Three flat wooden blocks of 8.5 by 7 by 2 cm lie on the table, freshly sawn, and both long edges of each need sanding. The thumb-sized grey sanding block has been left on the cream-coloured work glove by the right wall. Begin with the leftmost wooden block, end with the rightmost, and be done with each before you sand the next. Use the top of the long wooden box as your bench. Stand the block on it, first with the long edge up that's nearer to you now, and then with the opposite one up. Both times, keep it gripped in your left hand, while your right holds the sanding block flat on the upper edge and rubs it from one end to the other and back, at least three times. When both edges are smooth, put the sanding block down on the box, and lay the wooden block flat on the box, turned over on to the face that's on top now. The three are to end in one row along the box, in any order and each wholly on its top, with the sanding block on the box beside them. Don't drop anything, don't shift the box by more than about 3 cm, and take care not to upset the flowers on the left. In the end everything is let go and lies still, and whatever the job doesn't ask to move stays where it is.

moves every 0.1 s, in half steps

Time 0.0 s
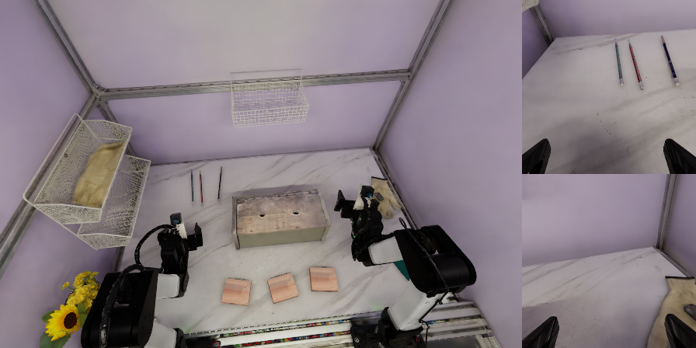C551 R580688380508514599600505492092 L424702352479539590598510519092

R498470500494488499500 L506490501501512510488
R498442500488474498500 L514482502501522520488
R496432501490474499500 L514480502503522521493
R482418498492470499500 L522474503505526523500
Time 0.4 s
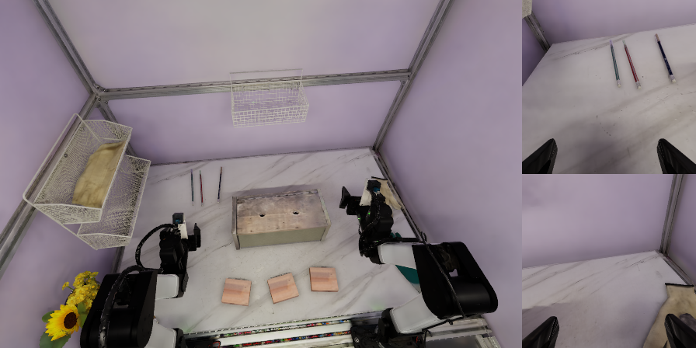C551 R582679380501516599600505498092 L425701353482539591598516512081

R463436489482466496500 L528470504507528523500
R460446481478464495500 L530466504509530523500
R447450469480466496500 L532462504511532524500
R435468457480466496500 L534462504511532526500
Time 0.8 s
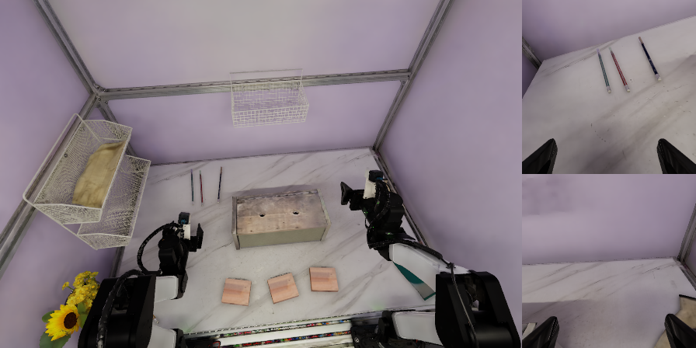C551 R576670377486523596599504513092 L429698353491536593597526500081

R422488446479466493500 L536460505513532526500
R417494441481466494500 L536460505513532526500
R417488441485468494500 L538462505513532524500
R420484444489472495500 L540460505515534524500
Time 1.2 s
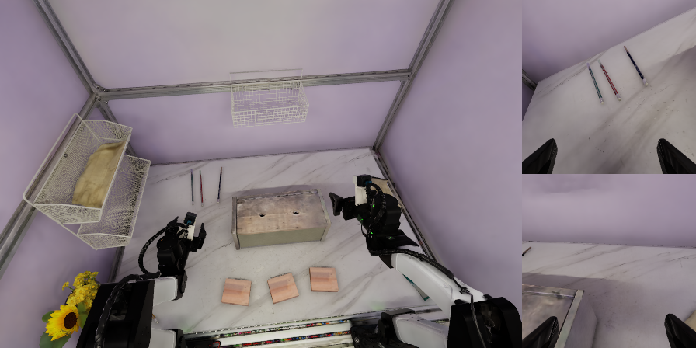C551 R564671368471533590596504529092 L433695354500532595592537488081

R444484461493480495500 L532466504512526518500
R446482461495482495500 L531464506514526518500
R443480458497482494500 L533460506516528518500
R430474449497478494500 L537456509518532520500
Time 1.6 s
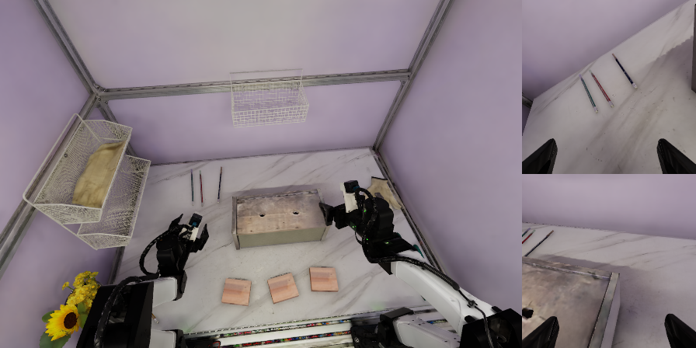C551 R553672360461540583591505540092 L437693354508531595587544478081

R450470463501484496500 L529456508516526516500
R456472466501486496500 L529452510518526516500
R450476463499486494500 L529450512520526517500
R435474454497482494500 L533450512520530519500
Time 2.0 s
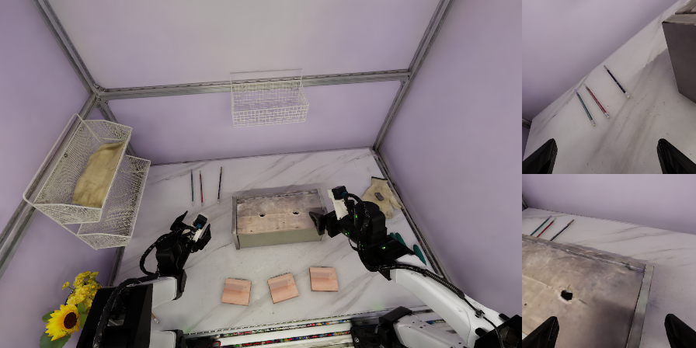C551 R543672353453544577586504550092 L441690354517527595580552470081

R452470466501486496500 L527456509518524514500
R456470468501488496500 L527454509520526515500
R452474464501488496500 L529454508520528517500
R435472454499484494500 L533448510522530517500
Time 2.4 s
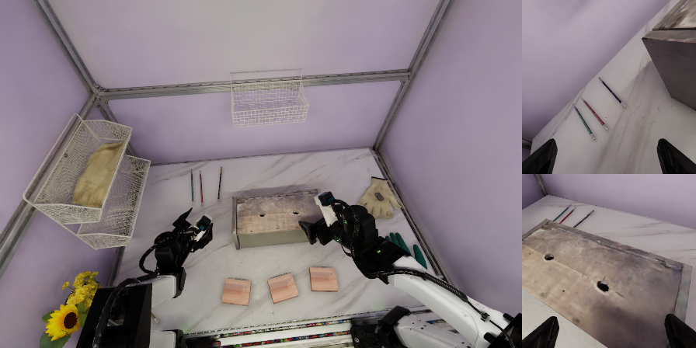C551 R534672346447549570581503559092 L445688355526524593573558464081

R454470466500488498500 L527452509520524515500
R457472470500490498500 L527456507520526515500
R454478468499490496500 L530456506520528515500
R435478455497486496500 L533452506522532515500
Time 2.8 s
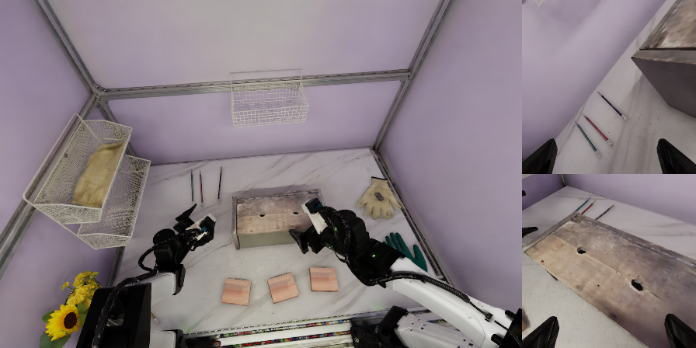C551 R525671338442551563574501567092 L448684356535520591564565460081

R452478468496490498500 L528460506519526512500
R455484472496492498500 L528464504519526512500
R452486468495490495500 L528466504518528514500
R435484457495486493500 L531462506520530515500
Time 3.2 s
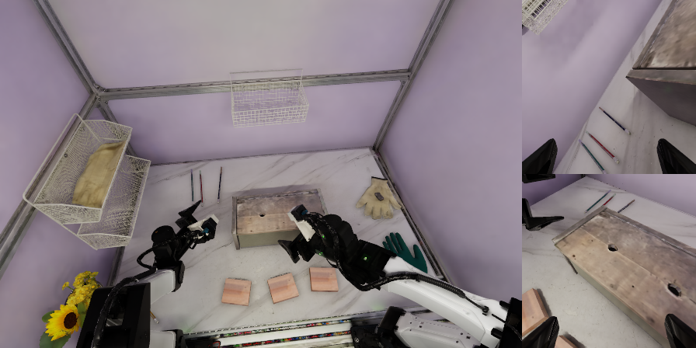C551 R516671331438556555567501574092 L452680356545516588556572459081

R450482467496490498500 L526470505517524512500
R453482470498492498500 L528476504515526512500
R450484467497490496500 L530478502517528512500
R433484457497486494500 L532472504519532512500
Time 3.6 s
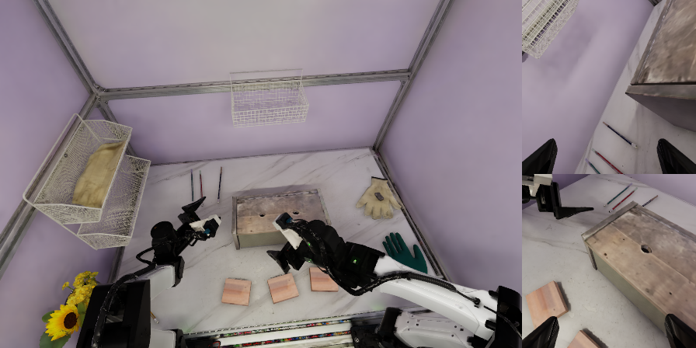C551 R507671324435560548560500580092 L456677357554513583547578458081

R447480469498490498500 L526476503515524510500
R451482470499490496500 L526474501517526510500
R448484467497490496500 L528474502517528510500
R433484459497486494500 L532472502519532512500
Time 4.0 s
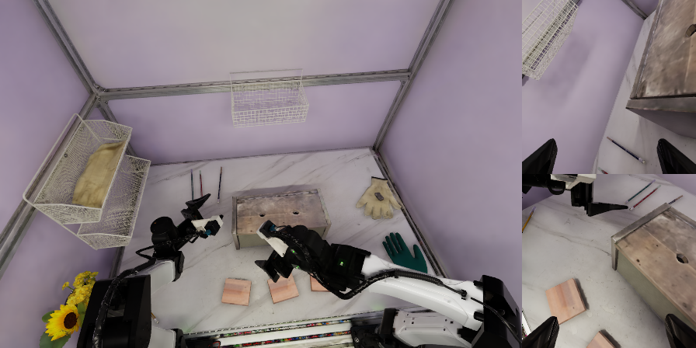C551 R497671317434563541552500585092 L459674357562510578538583459081

R448484467497488496500 L524476501515524510500
R452492468497488494500 L526478499515526510500
R448498463497486494500 L529482498515528510500
R433504453495480491500 L532480500517532510500
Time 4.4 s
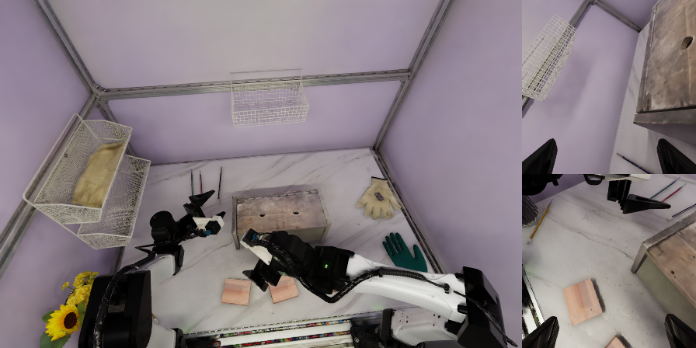C551 R489672311433567533544500590092 L462670358570507571529588463081

R448502463497484494500 L527486497511526507500
R459520473497482492500 L529486496513528508500
R465536473497476492500 L531484496515530508500
R459550471497470490500 L532482500517532510500
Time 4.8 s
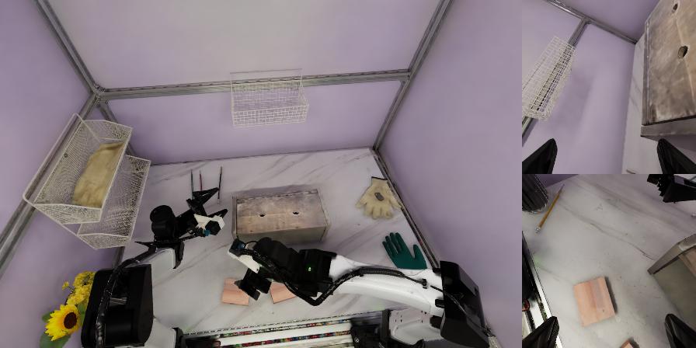C551 R483678306436572526536499593092 L465667359577504563522592467081

R465562473499468492500 L534480498517532510500
R472562482501468496500 L537478495517534508500
R477564489502470498500 L539482493517536508500
R485550492502476498500 L529492494509528505500
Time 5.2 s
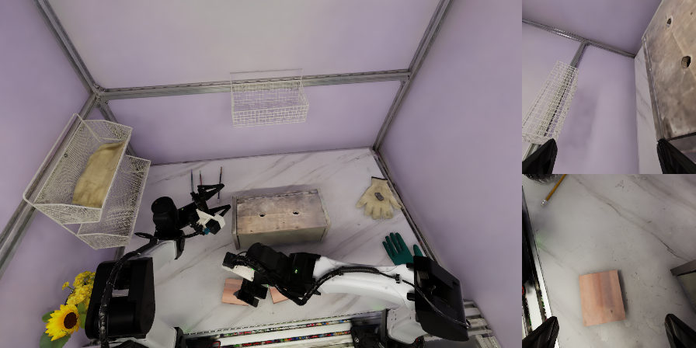C551 R480690303438577515523499597092 L469663359585502553514596474081

R488558497500478498500 L529492494511528505500
R488556498502480500500 L529490494509528505500
R490560501500482500500 L529488496511528505500
R492558499500484500500 L527490495509524505500
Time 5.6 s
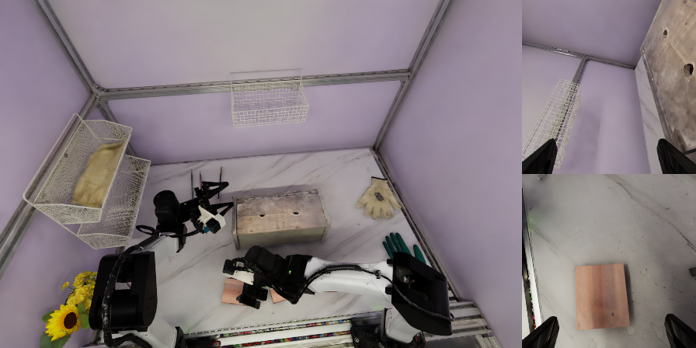C551 R481700302440579510515499599092 L473661359590501543509598481081

R490538501502486502500 L521496495505520505500
R490516501501490504500 L525496495507524505500
R488502500501492506500 L527494497509526505500
R492498501501496504500 L527492497510526503500
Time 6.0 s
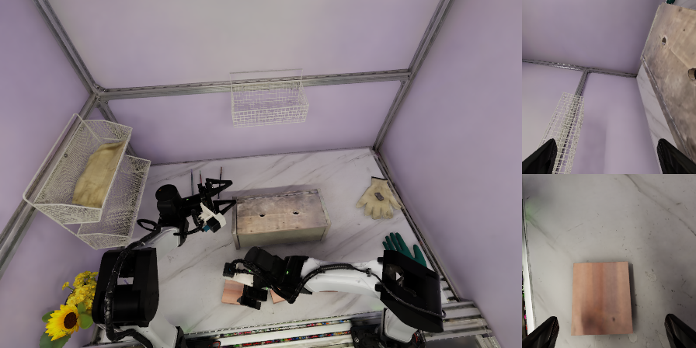C551 R480704302439579508511499599092 L475658359594500535505599487081

R494500501 L525494495508526503500
R496502501 L523496495508526503500
R496502501 L523494495512528503500
R496502501 L523494495512528503500
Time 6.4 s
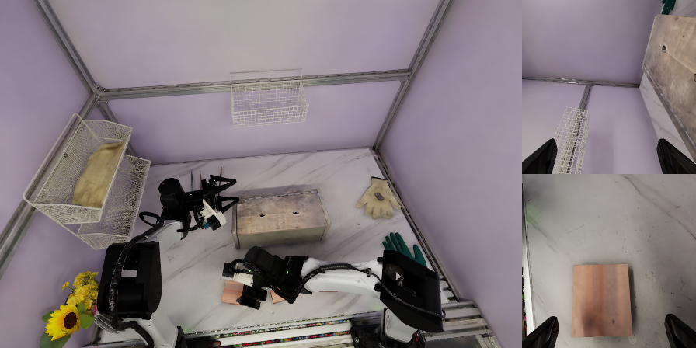C551 R479703302439579508511498599092 L478657360597500524502600494081

L521496493510526503500
L515500494506520503500
L509502493502514502500
L507506495496510501500
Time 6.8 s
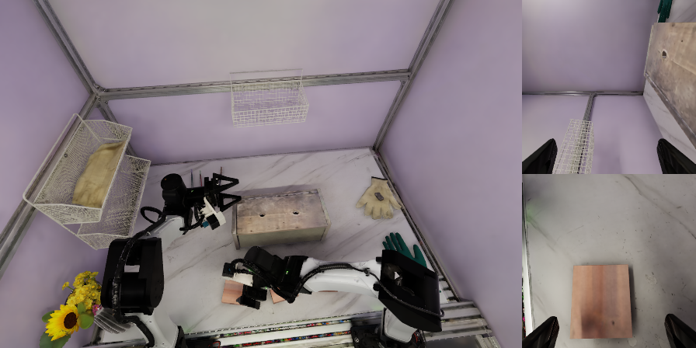C551 R479704302439578508510498599092 L480656359599500517500600500081

L504508497494506501500
L504506499494506501500
L504504501494504499500
L504502501496504499500
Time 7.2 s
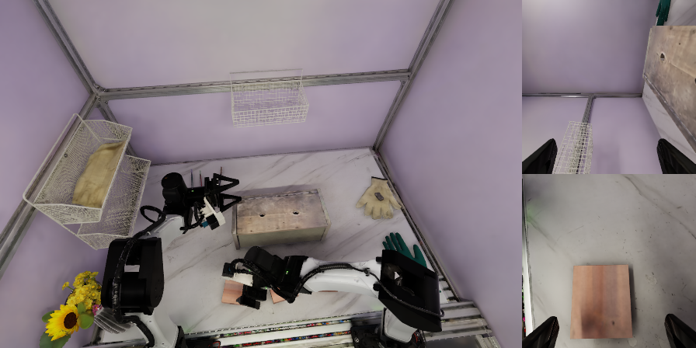C551 R479704302438578508510498599092 L480656359599500515500600498081

L504504501
hold
hold
hold
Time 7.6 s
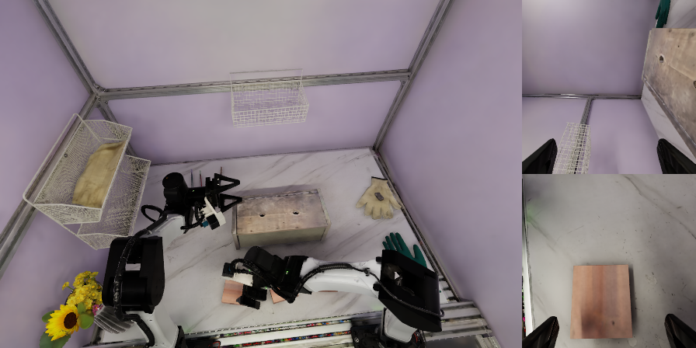C551 R479704302438578508510498599092 L481656359599500514500600497081

hold
hold
R497508496
R491516489
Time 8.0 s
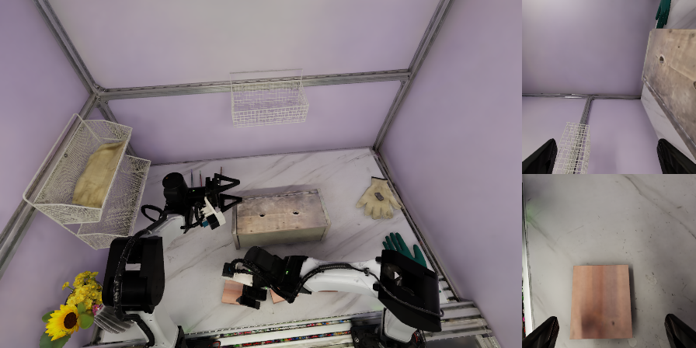C551 R479704302439578508510498599092 L481656359599500514500600497081

R488532484500498500500
R488540484
R492538483
R496534487
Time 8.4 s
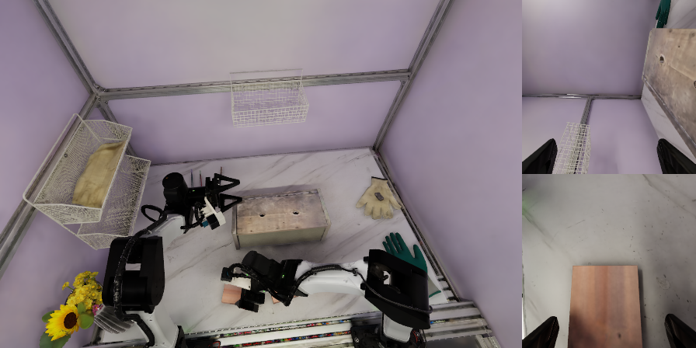C551 R478710301439579506509499600092 L481656359599500514500600497081

R497526494
R497522496
R499522496
R501522494
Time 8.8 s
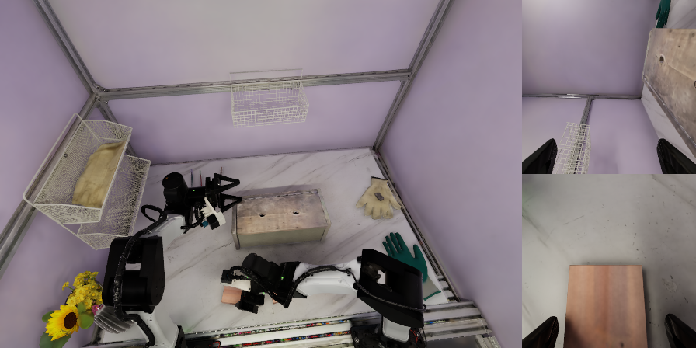C551 R477713301438578507508498600092 L481656359599500514500600497081

R501522494
R503524494
R501518494
R503512494
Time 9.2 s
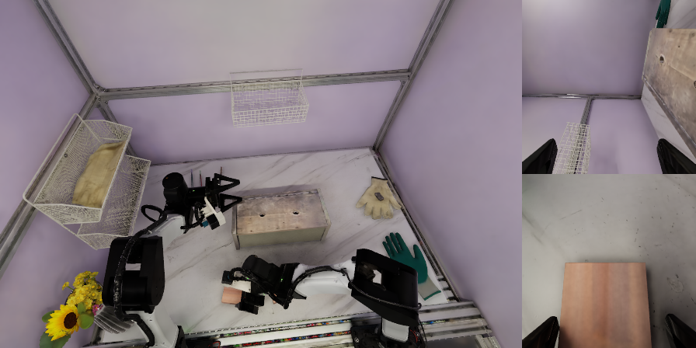C551 R477716301438578507508498600092 L481656359599500514500600497081

R501506494
R503506494
R503506492
R505508493
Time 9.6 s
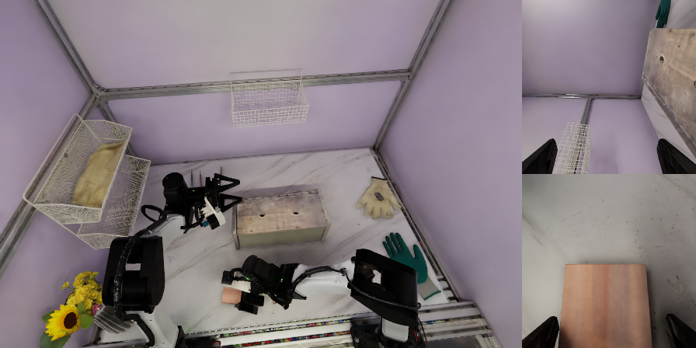C551 R477716301438578507509498600092 L481656359599500514500600497081

R505506495
R502504498
hold
hold
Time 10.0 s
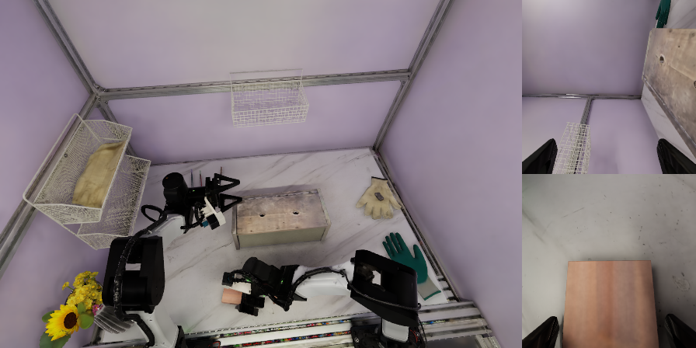C551 R477716300438578507509499600092 L481656359599500514500600497081

R500500500500500500460
R500500500500500500460
R500500500500500500460
R500500502500500500460
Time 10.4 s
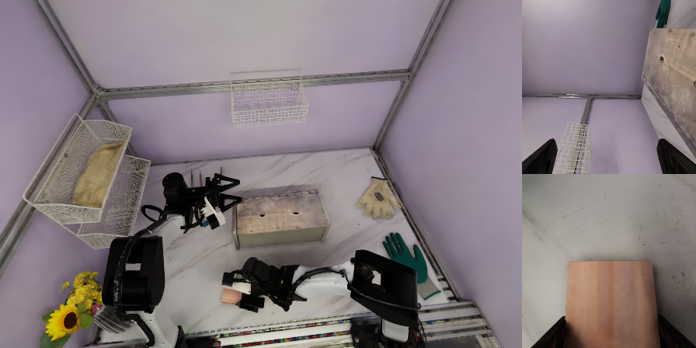C551 R477716300438578507509499600072 L481656359599500514500600497081

R500500502500500500460
R500500502500500500460
R500488500
R498478502
R496456501
R494434501
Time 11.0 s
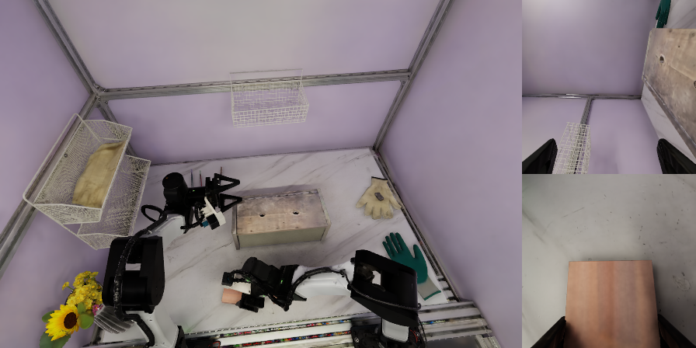C551 R478716300439579506510499600072 L481656359599500514500600497081

R492406501
R488378502
R486384502503500508490
R494384503501500508490
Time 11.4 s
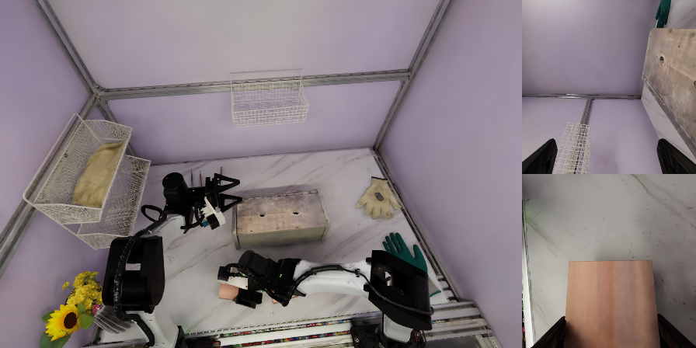C551 R476705301439579507510499599072 L481656359599500514500600497081

R504390502
R508388503
R520384517
R537386529501500506490
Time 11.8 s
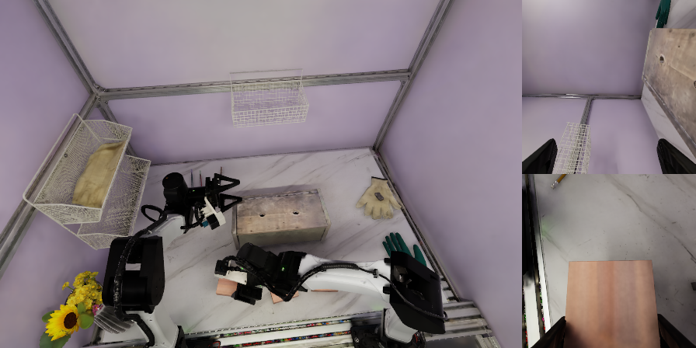C551 R477693302440580507511499599072 L481656359599500514500600497081

R552396537
R557404540
R558408538501496504490
R556410533501494506490
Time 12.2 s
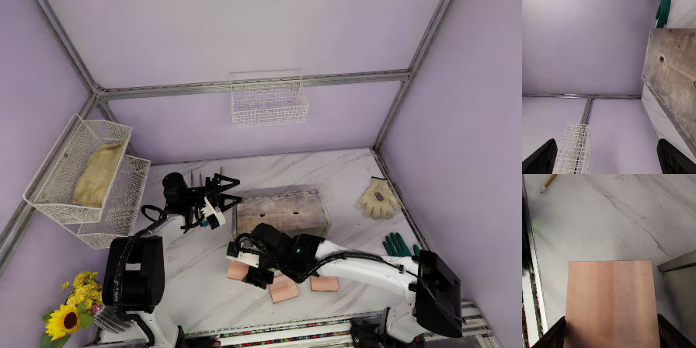C551 R486685310441580510515499599072 L481656359599500514500600497081

R558410534501492506490 L505502495
R560408534501490508490 L509504491500504500500
R558408532501490508490 L514504488
R561410530503490508490 L521506478500506500500
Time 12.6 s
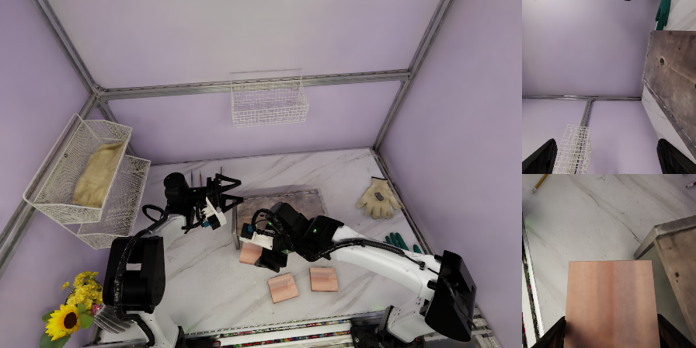C551 R495677319442581511517500598072 L482656358599500513500600497081

R561410526503490508490 L528508473498508500500
R561412524503488508490 L530510468498510500500
R561412526501488508490 L535508460500512500500
R561412526501488508490 L540506457502512500500
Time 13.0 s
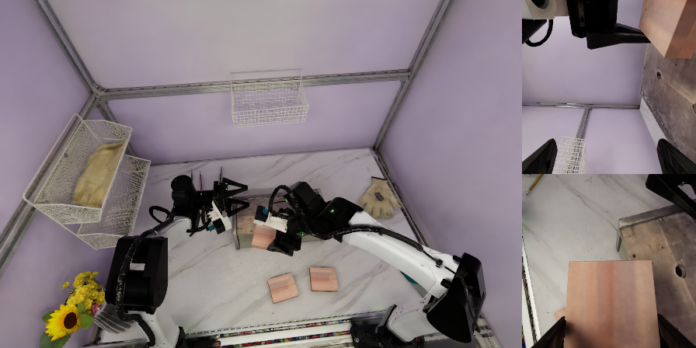C551 R505668328441580512519499598072 L487659354600500507500600496081

R560416522501488508490 L542504453502514500500
R548434520501488506490 L551498444504518501500
R534454516499488506490 L554492440504518499500
R520470515499488506490 L552490440504518499500
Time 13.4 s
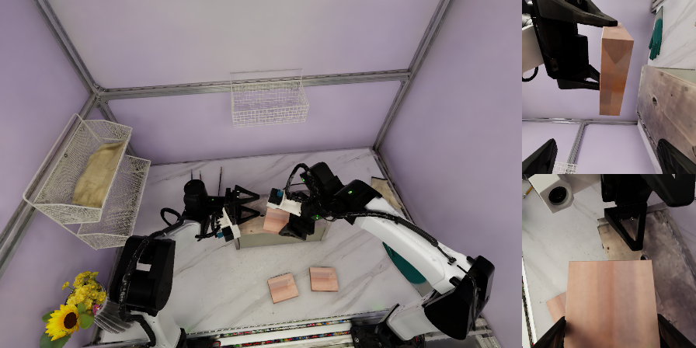C551 R512661335440579513519498598072 L497661347600501497499600495081

R509482505498488504490 L534486456504512499500
R503482494498490504490 L525482465506510499500
R500476488499490506490 L520480468504508499500
R498472488499492508490 L522480467504510499500
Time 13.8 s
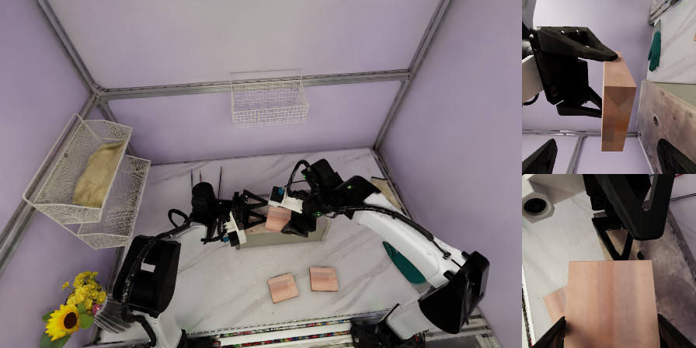C551 R513662336441580511518499598072 L502662343600500491499600495081

R498472488501492508490 L522480467504510499500
R497472490501492508490 L518482470504508499500
R499476492501494506490 L513482473504506499500
R499482494501496504490 L511482475502506498500
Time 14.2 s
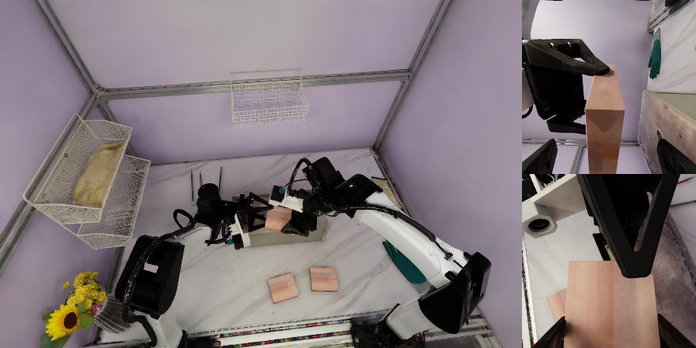C551 R513660335439579510515499599072 L506662340599500487499600496081

R501488494 L511482477
R502494496 L511484477502506500500
R502494498 L506486481
R502494500 L502486484
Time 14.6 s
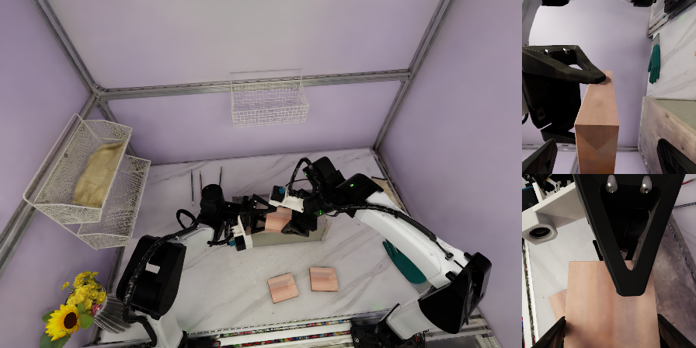C551 R513659335439579509514500599072 L508662338599501485499600495081

R502494500 L498482488
R500494500 L498478488
R500494500 L497482490
L499490492
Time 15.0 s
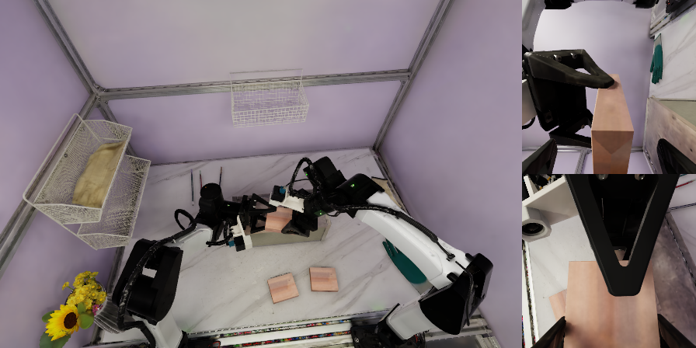C551 R513659335438578509514500599072 L507659337599500485499600498081

hold
L500506498
L500506498
L500504498
L500504498
L500504498
